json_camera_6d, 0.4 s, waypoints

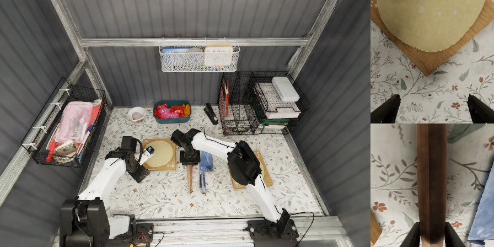R 24 218 934, 1 64 77, 100 0 -1, 27. L -231 223 855, 1 39 92, 72 64 -28, 88. Camera 882, -1 -63 -77
{"right": {"position": [0.024, 0.218, 0.934], "rotation": [0.001, -0.768, 0.640, 1.000, -0.004, -0.007], "gripper": 0.027}, "left": {"position": [-0.231, 0.223, 0.855], "rotation": [0.695, -0.662, 0.280, 0.719, 0.637, -0.278], "gripper": 0.088}}

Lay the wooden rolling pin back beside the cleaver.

{"right": {"position": [0.025, 0.218, 0.933], "rotation": [0.001, -0.768, 0.640, 1.000, -0.004, -0.007], "gripper": 0.044}, "left": {"position": [-0.231, 0.223, 0.855], "rotation": [0.695, -0.663, 0.279, 0.719, 0.637, -0.278], "gripper": 0.088}}
